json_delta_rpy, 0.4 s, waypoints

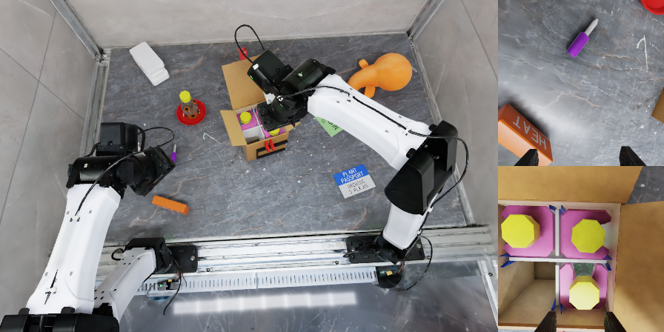R 336 -22 159, 26 10 -96, 31 -95 -2, 38. L 216 275 138, 31 -17 -94, 56 -76 32, 58. Camera -21 53 804, 34 0 -94, -5 -100 -2

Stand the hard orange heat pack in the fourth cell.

{"right": {"position": {"x": 0.8, "y": -3.1, "z": -1.7}, "rotation": {"roll": -1.0, "pitch": 0.1, "yaw": -0.5}, "grip": 0.38}, "left": {"position": {"x": -58.5, "y": 41.6, "z": -52.8}, "rotation": {"roll": 10.5, "pitch": 19.4, "yaw": 33.7}}}
